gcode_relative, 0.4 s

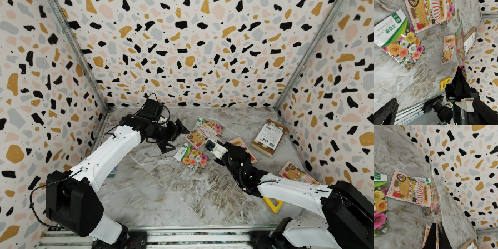R 357 -98 171, 92 23 -31, 39 -59 71, 4. L 338 77 225, 23 -66 -71, 34 -63 70, 94. Camera -55 61 795, 64 -2 -77, -1 -100 1

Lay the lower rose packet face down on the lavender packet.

T1 G91 G1 X29.7 Y-46.2 Z-1.3 A-6.4 B-2.8 C-7.4 S0.0
T2 G91 G1 X2.3 Y-3.0 Z-8.6 A5.1 B-5.7 C-8.2 S94.8
